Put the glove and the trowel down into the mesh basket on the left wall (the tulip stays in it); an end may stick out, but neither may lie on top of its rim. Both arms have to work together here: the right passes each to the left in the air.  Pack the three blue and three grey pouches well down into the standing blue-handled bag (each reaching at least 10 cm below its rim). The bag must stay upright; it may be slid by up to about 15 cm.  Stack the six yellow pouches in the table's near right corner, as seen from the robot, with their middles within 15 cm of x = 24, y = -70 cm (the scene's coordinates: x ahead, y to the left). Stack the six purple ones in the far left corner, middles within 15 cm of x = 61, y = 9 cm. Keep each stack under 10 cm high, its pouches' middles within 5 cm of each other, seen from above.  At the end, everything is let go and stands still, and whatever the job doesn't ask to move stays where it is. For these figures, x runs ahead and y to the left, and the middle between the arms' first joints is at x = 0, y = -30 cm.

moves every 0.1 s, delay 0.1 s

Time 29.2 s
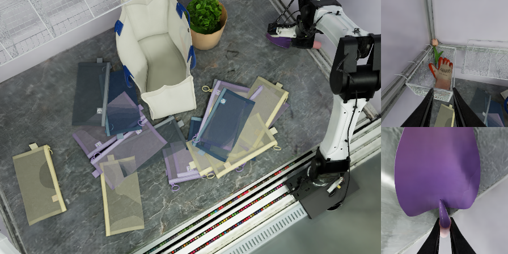C576 R593752395515596522518476595019 L369647283436530571574499567034

R478463479496505500500 L557510511507519508500
R474453477497507501500 L567506511509521510500
R469448467498515502500 L571502510510522512505
R467445460500524503500 L571504509511522513505
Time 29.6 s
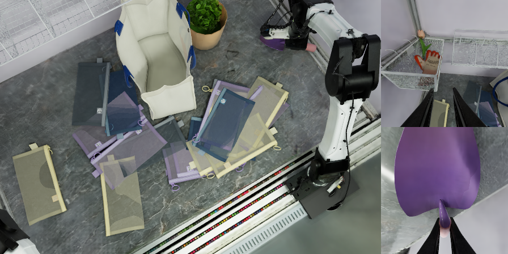C576 R585749389517598514520483596019 L383658285447529580583498556036

R465445453502532504500 L571510508511521513505
R464448448502538504500 L571515508512521512500
R465455444501542504500 L572515507513521512500
R465463439499544504500 L571514505514521513500
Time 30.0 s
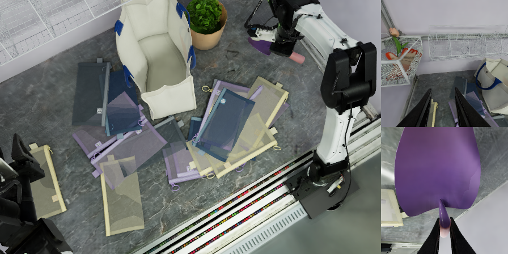C576 R571738376517598507543486589019 L405667287463520591593499538041

R464468438498545505500 L571513504515520513500
R463468438498546505500 L571513502515520513500
R463465440499546505500 L571514501516519513506
R463463441500546505500 L570515499516519513506
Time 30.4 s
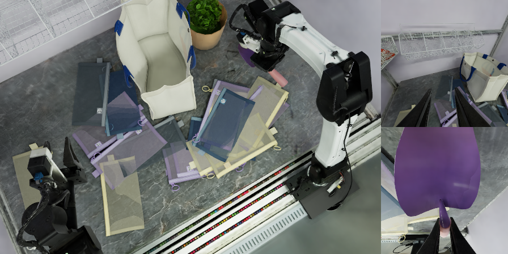C576 R557733358516599496572491568019 L427678289482510598598503518042

R465461441500545506500 L569516496516518512505
R466460441500544506500 L566516494516517511500
R467459442500544506500 L565515491516517511500
R466459443500544506500 L564515490516516510500
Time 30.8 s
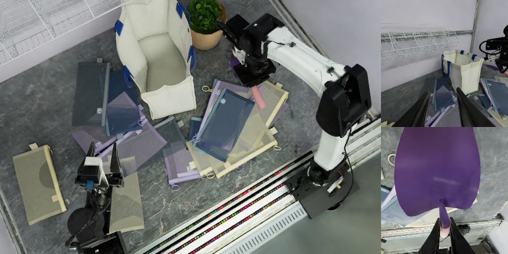C576 R543726341510599490592494538019 L450689289504502600600509496048

R463462444499545507500 L564515489515516509500
R460463446499546508500 L564518488513516508500
R455469450498547508500 L562517486512516508500
R450474454496548509500 L561515484512515508500
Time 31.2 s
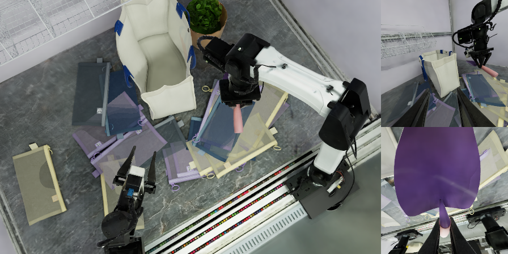C576 R530720322504599484600497503019 L473700287526497596595515474048

R451484458495545506500 L563525481506517507500
R452493462495541504500 L566536479500519506500
R467495478497530502500 L542524483500512505500
R481496493499521502500 L518506489503505503500
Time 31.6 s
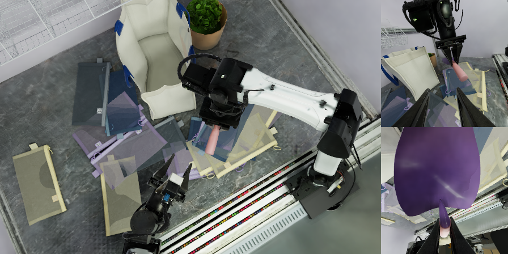C576 R515719306496598479595497468019 L496714283548503588586519452048

R493491504501514503500 L499489494508499501500
R497487508503509504500 L497489495507499500500
R498487508503506504500 L498493494505499500500
R499487508503504504500 L498497494503499500500
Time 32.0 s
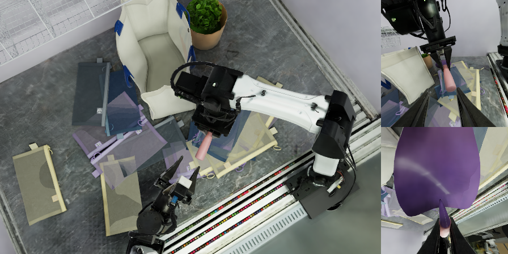C576 R512721303495597477590495457019 L499714282550501586584522451048

R499487507503503504500 L498499495
R500489505503501504500 L499499497
R500490502502500503500 L500498498
R501493501502500503500
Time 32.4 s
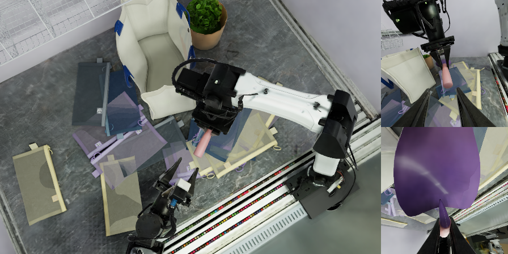C576 R512719305492597479589497454019 L498714281549500587585523452048

R501497500
hold
R501503500
R502504500
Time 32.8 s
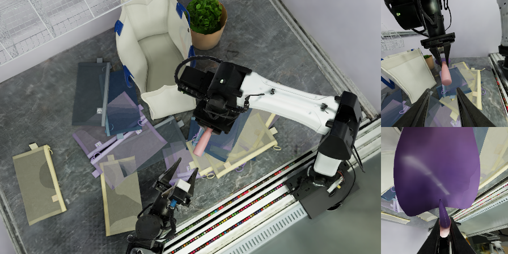C576 R511716305489597480589501454019 L498713281549499587585523453048

R502504500
R502504500
R502504500
R501503500
hold
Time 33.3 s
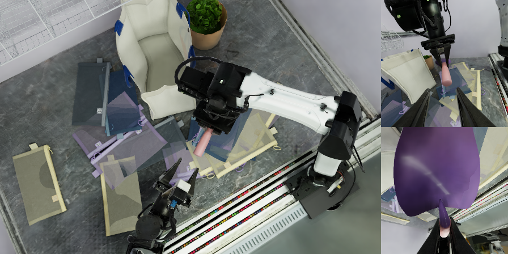C576 R512717305490597480589500454019 L498713281549499587585523453048

L500502500
L500502500
L506502514493496487500
L513503528488492474500
L519504537488493477500
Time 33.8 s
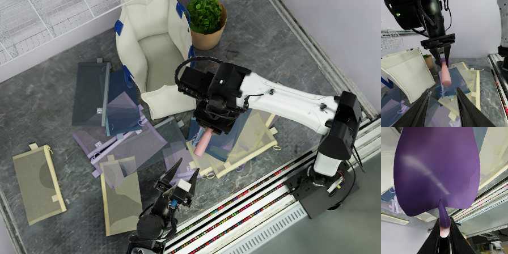C576 R512717305490597480589500454019 L500715282549500587586518452048

L519500539493495483500
L514491536499496490500
L515492533501498494500
L510494523501499497500
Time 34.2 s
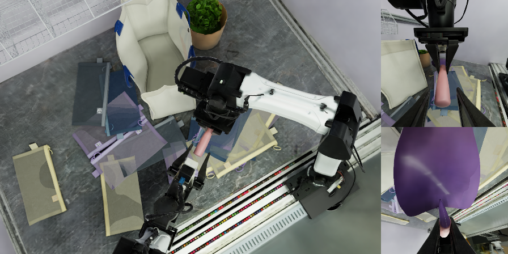C576 R512717305490597480589500454019 L506716292546501589589502454048

L505499514
L501504506498500499494
L501505505498500499494
L501504505498500499488
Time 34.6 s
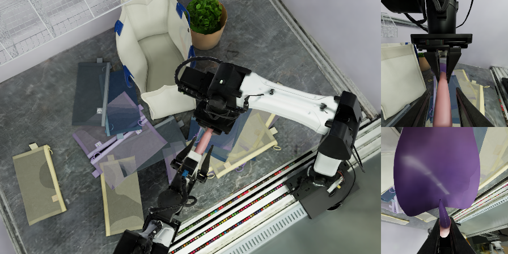C576 R512717305490597480589500454019 L508714296545499589589502455045

L501504505498500499488
L501502504499500499488
L500501503499500499488
L500500501500500499488
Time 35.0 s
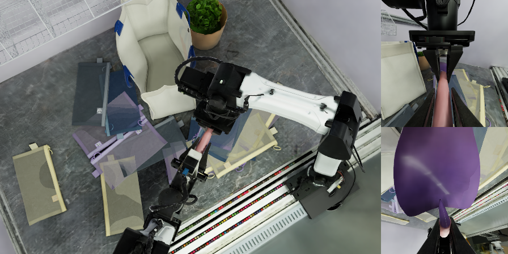C576 R512717305490597480589500454019 L509715297545500589589500455027

L500500501500500499488
L500499501500500499488
L499499501500500499494
L500499500500500500494
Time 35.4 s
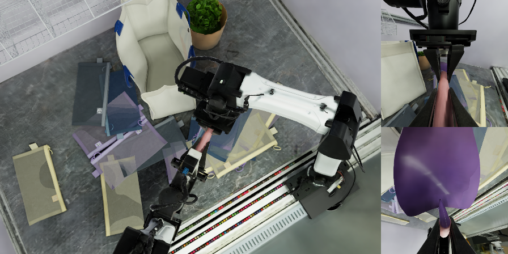C576 R512717305490598480589500454019 L508715297545500589589500455023

L500499500500500500494
L501500500500500500504
L500499500
hold
R500500500499499500530
R500500500499499500530
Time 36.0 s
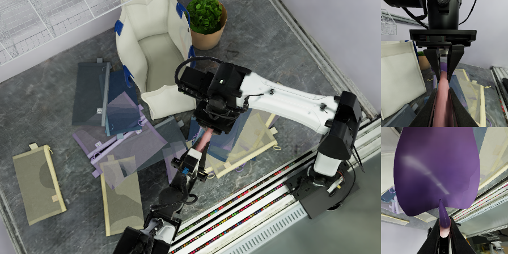C576 R512717305490598480589500454024 L508715297545500589589500455023

R500500500499500500519
L500497500
L500497500
L500497500
L499497500
L499497500
R503482504510501500500 L500497499
R506466508519503500500 L500497499
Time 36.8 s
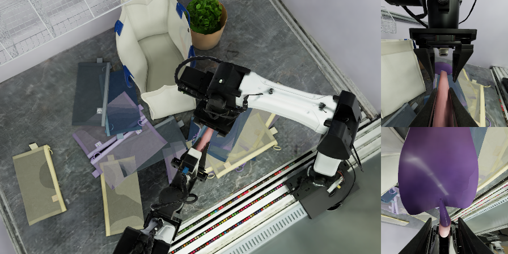C576 R512717305490598480589499454048 L509716297545501589589499455023

R506452508524502504500 L500497499
R507442504524501508500 L499497500
R523450510518499508500 L486496484502504500500
R537463518512498507500 L473495469502509499500
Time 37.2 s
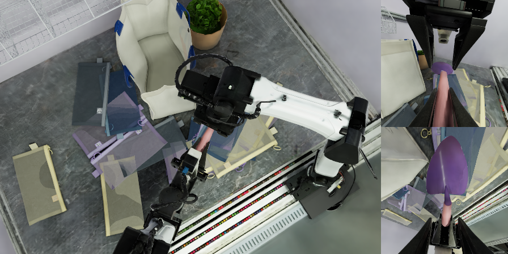C576 R512706306486599497589511456048 L508716297545501589589499455023

R542483524510490503494 L458500457500510499500
R541498527510482499494 L455502455498510499500
R526507523513468496488 L458497459498510498500
R515510520515458495488 L461491463498510496500
